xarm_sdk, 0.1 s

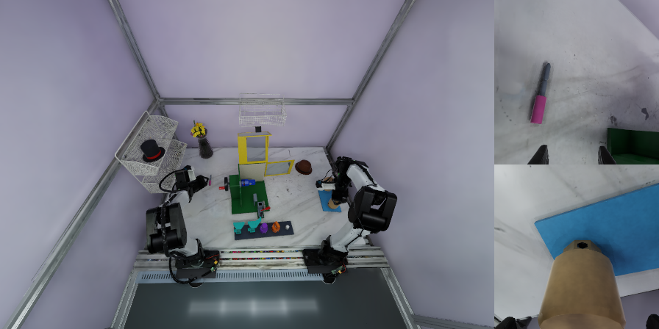R 273 -418 107, -11 -14 -98, 92 -38 -4, 83. L 388 313 103, 73 -32 -61, 16 -79 60, 33. Camera -126 80 892, 62 -2 -78, -2 -100 1
right.set_servo_cartesian([273.3, -418.4, 107.5, -177.4, 10.0, 68.1])
right.set_gripper_position(750)
left.set_servo_cartesian([387.7, 313.3, 103.1, 135.5, -31.3, 38.3])
left.set_gripper_position(298)

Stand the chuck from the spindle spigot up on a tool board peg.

right.set_servo_cartesian([278.8, -377.0, 125.5, -175.1, 0.2, 69.3])
right.set_gripper_position(713)
left.set_servo_cartesian([374.8, 302.9, 122.2, 129.3, -22.3, 41.2])
left.set_gripper_position(302)
